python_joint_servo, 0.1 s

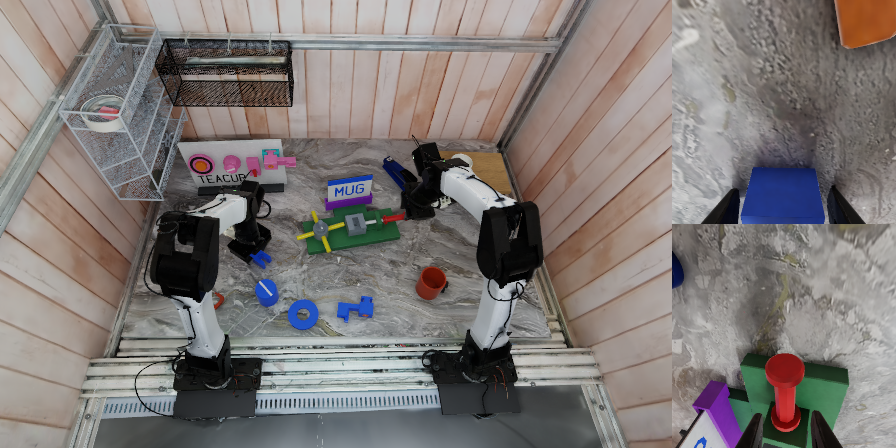R joints 13 112 87 -50 -10 92, 411 -183 81, 20 22 -96, -96 -17 -24, 31. L joints -10 107 67 -50 1 -64, 317 248 16, -1 0 -100, 81 -59 -1, 53. Camera -180 50 950, 54 -3 -84, -3 -100 2
right.servo_j([0.222, 1.959, 1.525, -0.870, -0.168, 1.614])
right.gripper.move(0.031)
left.servo_j([-0.172, 1.874, 1.169, -0.877, 0.016, -1.121])
left.gripper.move(0.053)

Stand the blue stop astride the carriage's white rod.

left.gripper.move(0.049)
